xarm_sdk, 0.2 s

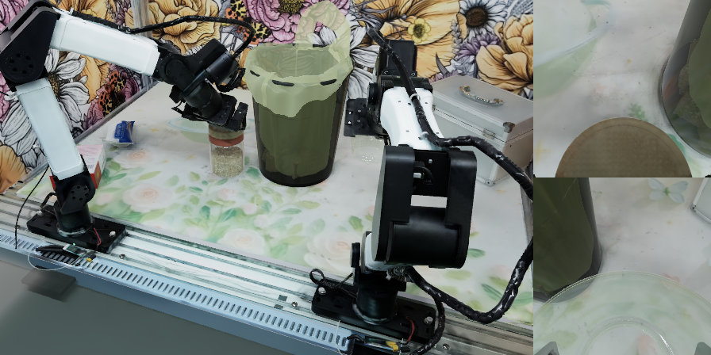R 269 -233 212, 74 24 -63, 27 -96 -4, 80. L 316 110 137, 66 -5 -75, -10 -99 -2, 94. Camera -580 -327 668, 77 29 -57, 35 -94 0
right.set_servo_cartesian([269.1, -232.5, 212.2, -176.7, -50.8, 13.4])
right.set_gripper_position(719)
left.set_servo_cartesian([315.8, 109.7, 137.3, -178.2, -41.6, -6.8])
left.set_gripper_position(841)

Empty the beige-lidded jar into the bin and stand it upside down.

right.set_servo_cartesian([273.6, -231.6, 188.0, -177.8, -53.8, 13.7])
right.set_gripper_position(353)
left.set_servo_cartesian([299.9, 122.5, 175.5, -178.3, -42.1, -7.1])
left.set_gripper_position(850)
